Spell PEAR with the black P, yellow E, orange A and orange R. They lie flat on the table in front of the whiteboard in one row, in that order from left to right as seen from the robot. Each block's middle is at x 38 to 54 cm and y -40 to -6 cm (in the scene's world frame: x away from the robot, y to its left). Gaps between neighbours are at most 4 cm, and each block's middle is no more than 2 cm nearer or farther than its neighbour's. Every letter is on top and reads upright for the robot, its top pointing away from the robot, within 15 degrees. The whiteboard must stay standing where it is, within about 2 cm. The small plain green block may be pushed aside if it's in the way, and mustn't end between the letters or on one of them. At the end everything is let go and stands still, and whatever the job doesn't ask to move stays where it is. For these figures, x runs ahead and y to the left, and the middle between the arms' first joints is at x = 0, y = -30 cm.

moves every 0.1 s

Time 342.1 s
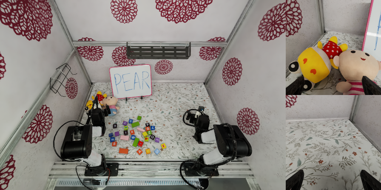C550 R605699376521533592598496479094 L422691384469530590595500532093

L512489493502502495460
L523478486504503491460
L532471480506505488465
L535472478506506488485
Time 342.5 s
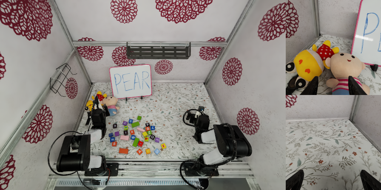C550 R605699376521533592598496479094 L429683380476525594596491527044

L533483477503506487492
L522497483499504491500
L522500482498505491500
L526500480498506490500
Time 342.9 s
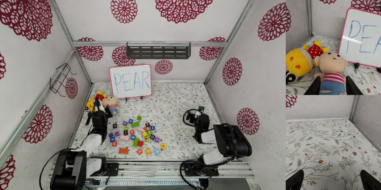C550 R605699376521533592598496479094 L437678376483524596596482521040

L535496476500509489500
L525496482500506491500
L524502482498506491500
L527507480496507491500
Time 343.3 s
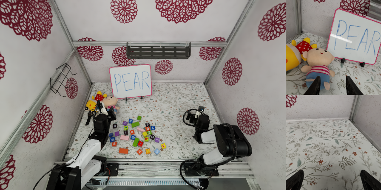C550 R605699376521533592598496479094 L448675369496523597595472511040

L535507475496510490500
L536509474494511490500
L534514475491511490500
L530518477489509492500
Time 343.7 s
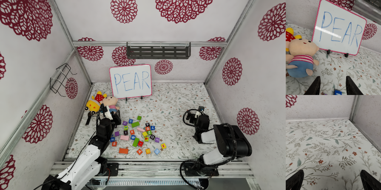C550 R605699376521533592598496479094 L459674362510524596593464499040

L529525477485509493500
L530528477482508494500
L523525481484506496500
L522524482482505497500
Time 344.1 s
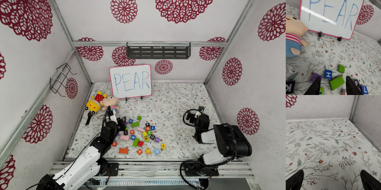C550 R605699376521533592598496479094 L471683354524540589591458494040

L521522484481503498500
L523522485478502500500
L521527485475500502500
L515527487475497504500
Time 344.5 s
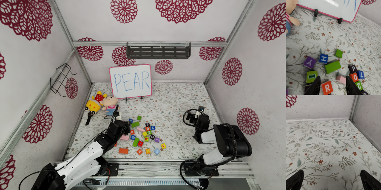C550 R605699376521533592598496479094 L479692349527559576591459499040

L511526487475495506500
L507524488476493507500
L505521490478493508500
L501515492484493507500
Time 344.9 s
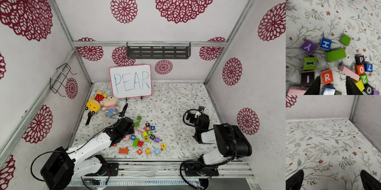C550 R605699376521533592598496479094 L483700346520578560594467512040

L499513492486493507500
L499511493487493507500
L499510495488493508500
L498508496490494507500
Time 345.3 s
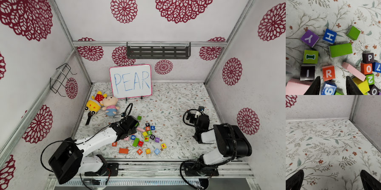C550 R605699376521533592598496479094 L484704344512586549595475520040

L497507495491494507500
L497506496491493507500
L498507496490493508500
L497507496490493509500
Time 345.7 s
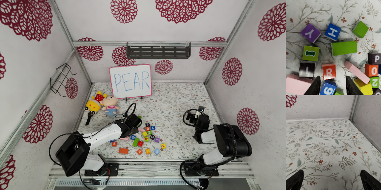C550 R605699376521533592598496479094 L485706344506591542595482527040

L495504495493494507500
L494502495496496506500
L493500496498497504500
L494499498499498504500
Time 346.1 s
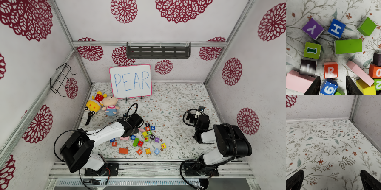C550 R605699376521533592598496479094 L485708343502593538594486530040

L495498499499499503500
L495498500499499503500
L497498500
L497499500
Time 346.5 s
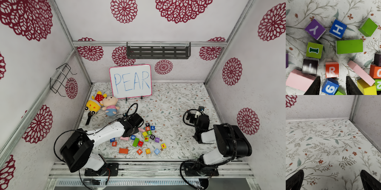C550 R605699376521533592598496479094 L484707343500593537594487531040

L498501500
hold
hold
hold
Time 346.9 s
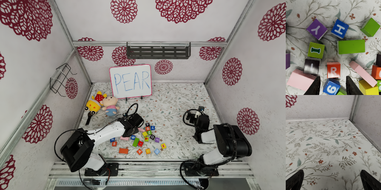C550 R605699376521533592598496479094 L484707343499593537594489531040

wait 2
L503506500498500502500
L504512500496500504500
L504512500496500504500
L502512499496501504500
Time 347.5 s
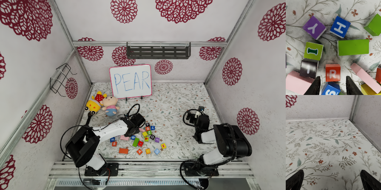C550 R605699376521533592598496479094 L485711343495594533594493532040

L500510499497500503500
L500510499497500503500
L500510498497500503500
L500509499498501503500
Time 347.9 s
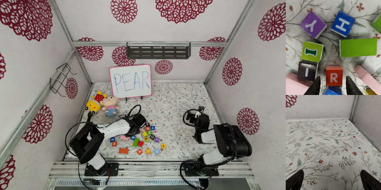C550 R605699376521533592598496479094 L484714343492595530595498532040

L500509499498501503500
L500509499497501503500
L501506500
L502503500
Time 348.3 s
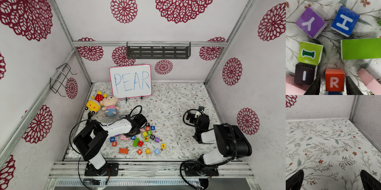C550 R605699376521533592598496479094 L484716343490595528595501532040

hold
hold
L500501498
L500501498
L500501498
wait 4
L500501499500500500483
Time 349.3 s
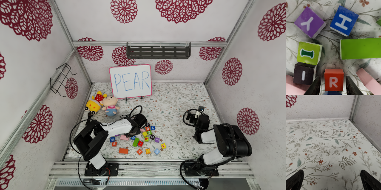C550 R605699376521533592598496479094 L485716343490595528595501532036

L500501499500500500483
L500501499500500500491
L499501499500500500494
L499501500500500500494
L499501500500500500495
L499485500505500495504
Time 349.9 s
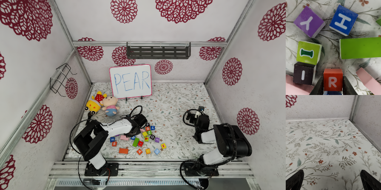C550 R605699376521533592598496479094 L485716343490595528595501532028

L500469500509500491500
L509461514510502491500
L520459529508504492500
L525472538504505497500
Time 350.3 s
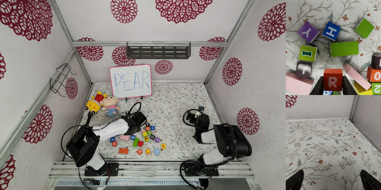C550 R605699376521533592598496479094 L489706347498593537595490529028

L526482540501506499500
L523490537499505501500
L514494524498504501500
L515494525499505500500
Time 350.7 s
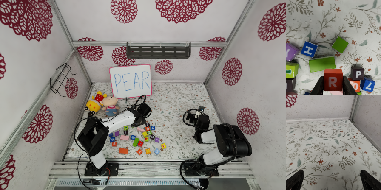C550 R605699376521533592598496479094 L496703358499593537596491525028

L517495528499505501500
L521495533499505500500
L523497536499506500500
L522498535499507501500
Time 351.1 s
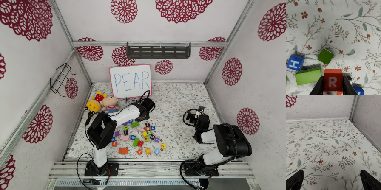C550 R605699376521533592598496479094 L503703368500593537598492520028

L517499529499507501500
L518502530499508501500
L518504531498509501500
L515502526499507501500
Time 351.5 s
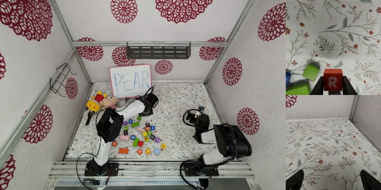C550 R605699376521533592598496479094 L510705378501593536599494513028

L514505525498507501500
L513506522498508502500
L512505520498507501500
L509509517497507501500
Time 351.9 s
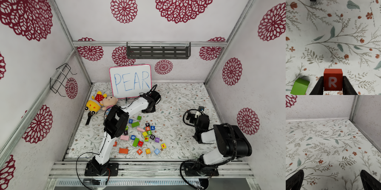C550 R605699376521533592598496479094 L515707384501593535600496507028

L505511513497507502500
L506511515497507502500
L504512510497505501500
L502510506497503501500
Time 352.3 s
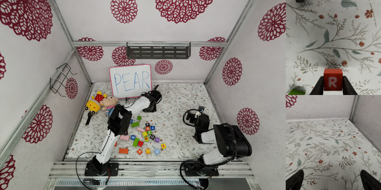C550 R605699376521533592598496479094 L517711387500595532600500500028

L499509503
L500507504
L500507505498500499500
L500509505
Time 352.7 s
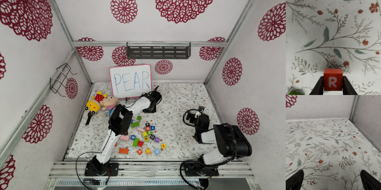C550 R605699376521533592598496479094 L517714387499595530600501499028

L500510505498500500500
L500506505
L501501505
L500499505
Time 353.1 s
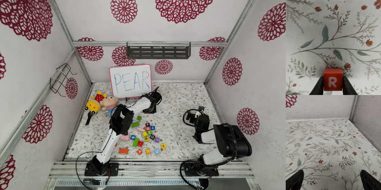C550 R605699376521533592598496479094 L517716387498596529600502499028

L500499505
L500499505
L500500505
L500500504
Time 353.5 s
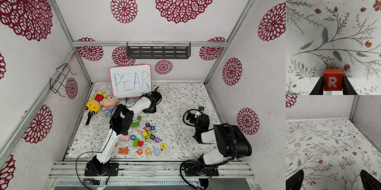C550 R605699376521533592598496479094 L517716387499596529600502499028

L500500502
hold
hold
hold
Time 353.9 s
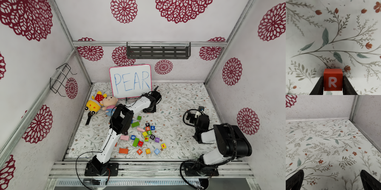C550 R605699376521533592598496479094 L517716388499596529600501499028

L500500500500500500520
L500500500500500500520
L500500500500500500513
hold
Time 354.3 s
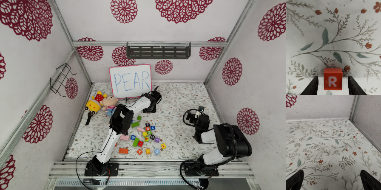C550 R605699376521533592598496479094 L517716388499596529600501499047

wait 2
L500490500502500498500
L500479500503500497500
L500469500505500496500
L500459501507500495500
L499453488505498493500
L498452475502496491500
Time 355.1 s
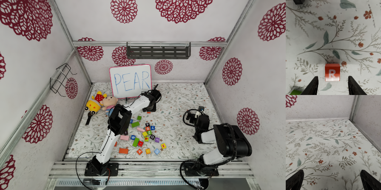C550 R605699376521533592598496479094 L516709387502595531600498499047

L496465462497495492500
L496477455493494493500
L499490452491493495500
L500497451489493496500
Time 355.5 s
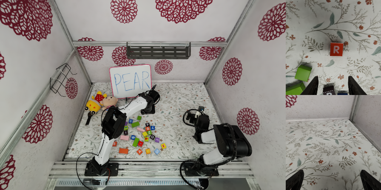C550 R605699376521533592598496479094 L514704376505597525600493505047

L499499456489492497500
L498497462490491497500
L498494472493492497500
L498494475494493497500
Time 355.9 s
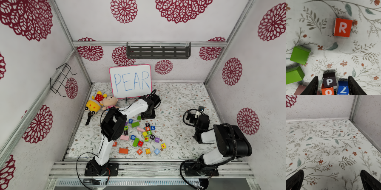C550 R605699376521533592598496479094 L514707366504599515599494512047

L498494477495493497500
L498494478495494497500
L499493481496494498500
L500493483496494498500
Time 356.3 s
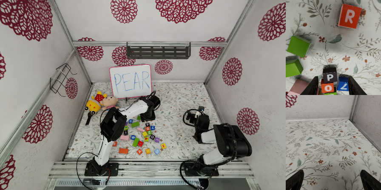C550 R605699376521533592598496479094 L514708363505599510598493517047

L499493484496494498500
L498495484495494498500
L498496483495494499500
L497496485496495499500
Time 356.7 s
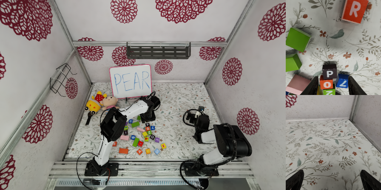C550 R605699376521533592598496479094 L514708361506600507597493522047

L497496487497496500500
L497495489498497500500
L498495490
L498494491
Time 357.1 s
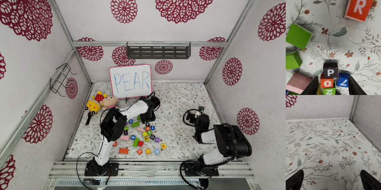C550 R605699376521533592598496479094 L514709360506600505597493524047

L498494491
L498494492
L499493495
L500495498
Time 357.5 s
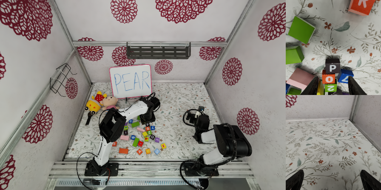C550 R605699376521533592598496479094 L514708358505600505597494525047

L500498500
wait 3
L500508499499499501500
L501513498497498502500
L501513498498498502500
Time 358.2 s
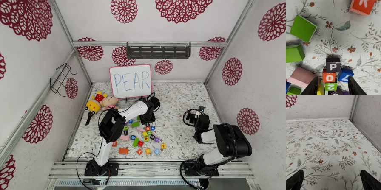C550 R605699376521533592598496479094 L513707357505600505596494526047

L501517499497498503500
L500521500496499504500
L500524500496499504500
L500523500496500504500
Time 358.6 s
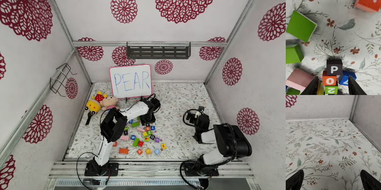C550 R605699376521533592598496479094 L513711356503600502596496528047

L501520501497500503500
L502519502497500503500
L502520502497500503500
L502517503498500502500
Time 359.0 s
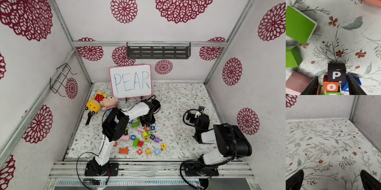C550 R605699376521533592598496479094 L513714356501600500596499528047

L503512503
L504509504
L504509504
L503509504
L504509504
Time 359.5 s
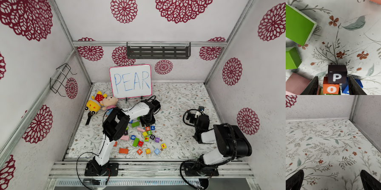C550 R605699376521533592598496479094 L513715356500600499596500528047

L503507504
L503504503
L502501502
L501499502
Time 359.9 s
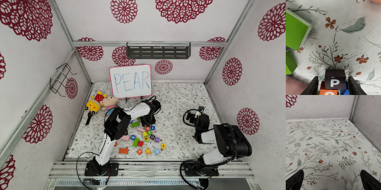C550 R605699376521533592598496479094 L513716357500600499596500528047

hold
hold
hold
hold
L499501499499500501476
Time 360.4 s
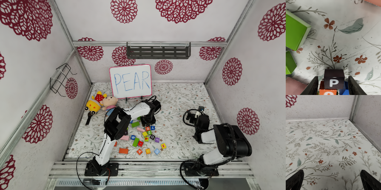C550 R605699376521533592598496479094 L514716357500600499596500528041

L499501499499500501476
L499500499499500501487
L498500498499500501495
L498500498499500501495
L498500498499500501495
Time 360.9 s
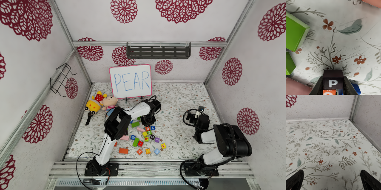C550 R605699376521533592598496479094 L514716357500600499596500528029

L499482499503500497505
L499463499507500494500
L489455509508502493500
L478451518509504493500
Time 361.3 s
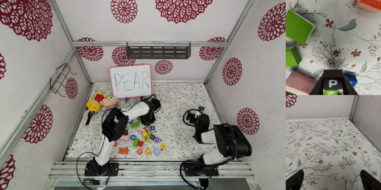C550 R605699376521533592598496479094 L513710357504600503596496527029

L469462526508505495500
L461477530505504498500
L464485526504504499500
L467487525504505500500
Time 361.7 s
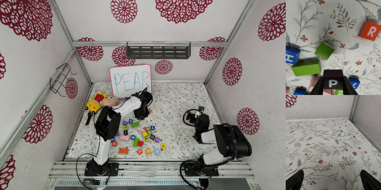C550 R605699376521533592598496479094 L502705366505600506596493526029

L469487526504506500500
L473487524504506500500
L471490528504507500500
L470495528503508501500
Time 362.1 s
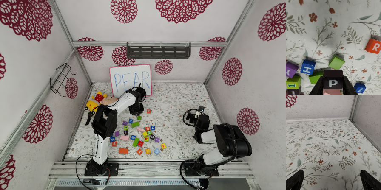C550 R605699376521533592598496479094 L493702374505600508597493523029

L476499522502507501500
L475504523501508502500
L474507523500510502500
L472509526500512503500
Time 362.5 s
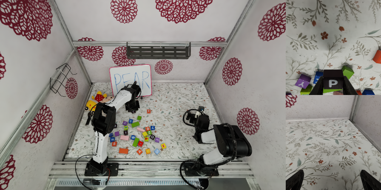C550 R605699376521533592598496479094 L486704380504600507598495519029

L471511525500513503500
L480508516500511502500
L486510512499513502500
L489510511499513502500
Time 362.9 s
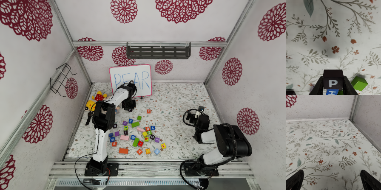C550 R605699376521533592598496479094 L479708386503600504600497508029

L490511512499512502500
L490512508499508501500
L493510505499505501500
L496508504499504501500
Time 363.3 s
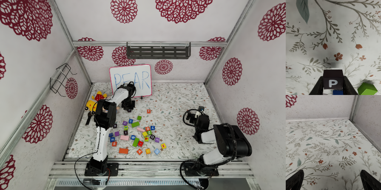C550 R605699376521533592598496479094 L477712387501600501600499501029

L497508504
L497508504499502501500
L497508504
L497507504
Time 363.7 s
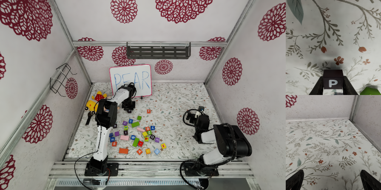C550 R605699376521533592598496479094 L477715387501600498600499500029

L497504504
L497501504
L498501504
L497501504
L497501504
L497501504
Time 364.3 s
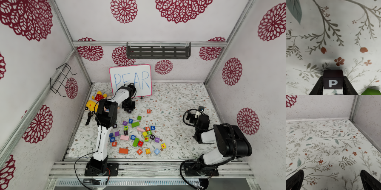C550 R605699376521533592598496479094 L477716387500600498600500499029

L498501503
L498501502
hold
hold
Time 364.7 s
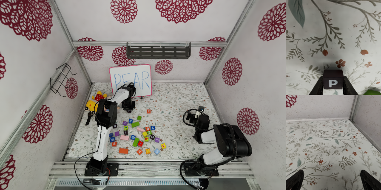C550 R605699376521533592598496479094 L476716388500600499600500499029

L500501498
hold
hold
hold
